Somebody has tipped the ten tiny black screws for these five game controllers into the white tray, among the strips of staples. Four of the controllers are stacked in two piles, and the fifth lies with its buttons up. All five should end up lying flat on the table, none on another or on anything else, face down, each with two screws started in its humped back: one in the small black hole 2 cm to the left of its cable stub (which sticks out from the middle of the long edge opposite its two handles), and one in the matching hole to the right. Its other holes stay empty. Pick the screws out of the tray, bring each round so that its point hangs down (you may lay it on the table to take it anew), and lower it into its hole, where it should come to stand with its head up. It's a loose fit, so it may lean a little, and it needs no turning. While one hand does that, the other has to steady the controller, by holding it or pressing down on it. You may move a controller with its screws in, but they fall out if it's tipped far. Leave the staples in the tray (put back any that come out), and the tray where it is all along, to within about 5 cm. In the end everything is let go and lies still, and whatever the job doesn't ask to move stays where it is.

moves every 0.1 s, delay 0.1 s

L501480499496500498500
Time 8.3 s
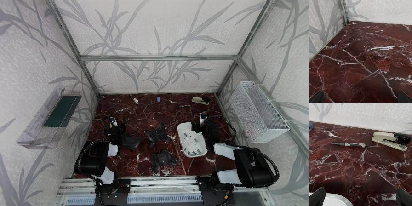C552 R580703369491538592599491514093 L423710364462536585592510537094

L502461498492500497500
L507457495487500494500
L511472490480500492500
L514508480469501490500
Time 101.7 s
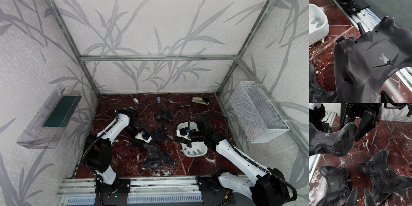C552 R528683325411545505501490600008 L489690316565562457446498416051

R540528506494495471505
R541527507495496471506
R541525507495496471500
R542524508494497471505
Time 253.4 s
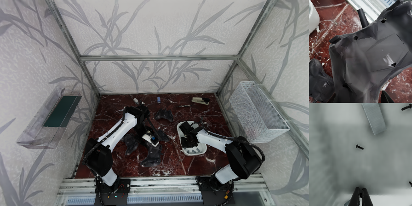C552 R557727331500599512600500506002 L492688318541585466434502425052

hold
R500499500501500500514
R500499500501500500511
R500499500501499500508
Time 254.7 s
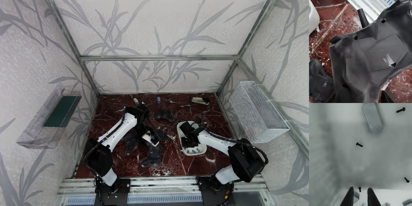C552 R557725331499599514600499509019 L492688318541585466434502425052

R495501508502488502500
R495501507502491502500
R497501504501495502500
R499502502499497502500
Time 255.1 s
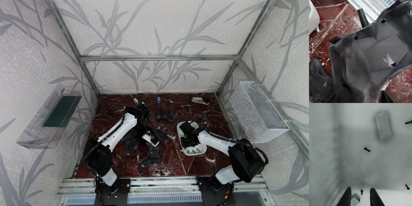C552 R556725333497599517598499518024 L492688318541585466434502425052

R499502501
hold
hold
hold
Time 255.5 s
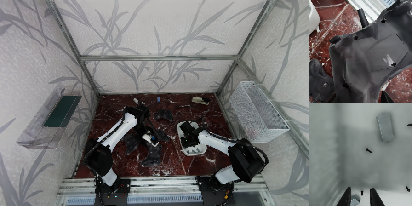C552 R556725333496599516598500520024 L492688318541585466434502425052

hold
hold
hold
hold
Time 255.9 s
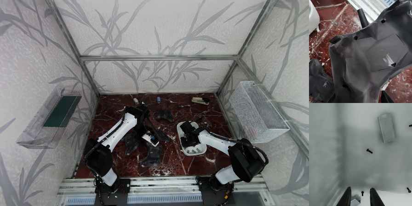C552 R556725333495599516598501521024 L492688318541585466434502425052

hold
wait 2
R500499501
R501500500500502499495
R501502499500503499495
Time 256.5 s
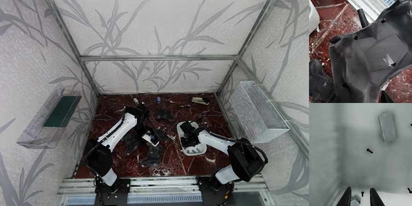C552 R556726333495599515598501521023 L492688318541585466434502425052

R502503498499504499491
R503504498499505499493
R503504498499504499500
R503503498499503499500
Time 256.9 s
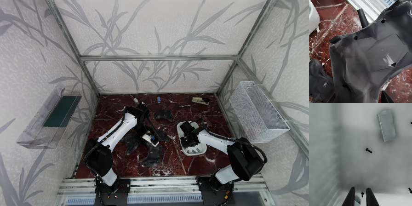C552 R556726332496599514598501519014 L492688318541585466434502425052

R503502498
R503501498
R502501498
R502501498
R502503498
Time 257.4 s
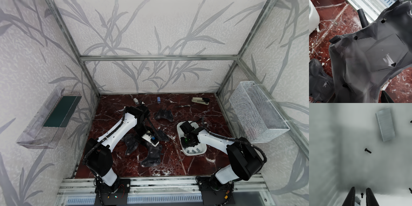C552 R556727332496599514598501517013 L492688318541585466434502425052

R502506498498501498500
R502506498
R502504499
hold
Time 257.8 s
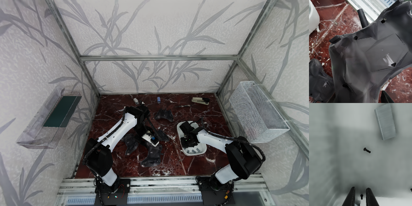C552 R556728332497599513599501516013 L492688318541585466434502425052

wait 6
R501500500
R500499500
R500499500501500500488
R500499500501500500488
hold
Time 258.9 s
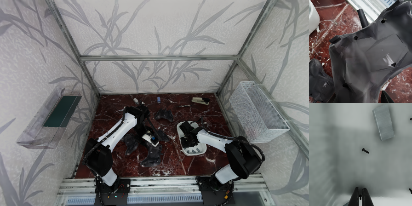C552 R557728332498599513599500516003 L492688318541585466434502425052

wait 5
R500493499
R500487499
R500487499
R500488499
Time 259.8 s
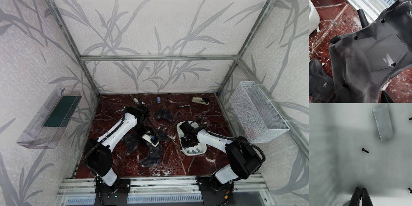C552 R557727332498599513599500516002 L492688318541585466434502425052

R499490500
R499491501
R498491502
R498492503
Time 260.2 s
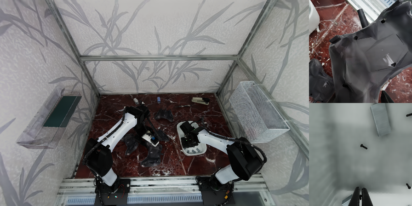C552 R557726331498599512599500516002 L492688318541585466434502425052

R498494502
R499498500
hold
hold
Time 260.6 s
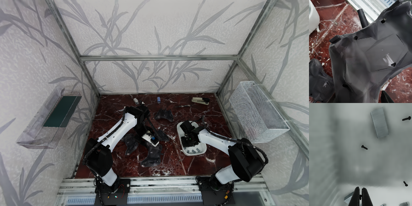C552 R557724332498599513599500516002 L492688318541585466434502425052

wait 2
R499478501502498502500
R499456501503496503500
R493445498508492507500
R489447492511487510500
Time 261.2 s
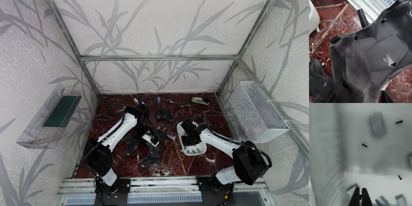C552 R556716333495598517599502517002 L492688318541585466434502425052

R488465482510484511500
R485478479509483510500
R483488479509482511500
R481491482511482511500
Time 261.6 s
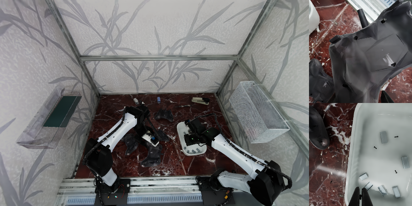C552 R553701330480593530595511530002 L492688318541585466434502425052

R478490487513482513500
R475487490515482514500
R473486492516482515500
R473485492517481516500
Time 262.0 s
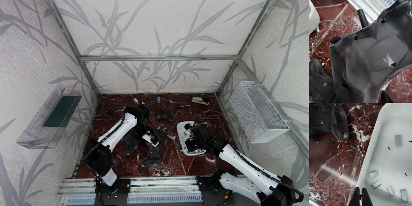C552 R549698324465586536587516546002 L492688318541585466434502425052

R472484492517481516500
R472482492518481516500
R470480492518481517500
R471480492519482517500
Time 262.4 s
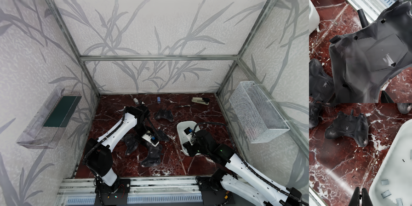C552 R544694319447575540576520562002 L492688318541585466434502425052

R471479492519482517500
R470477492519481517500
R470475492519481518500
R471474491520481518500
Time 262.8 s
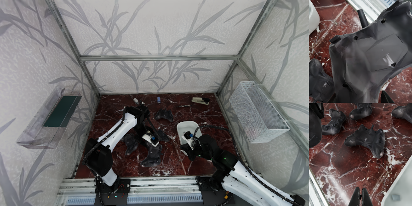C552 R538690315432561541562519576002 L492688318541585466434502425052

R471473489520481519500
R471472488521481519500
R471470488521481519500
R472469488522481520500
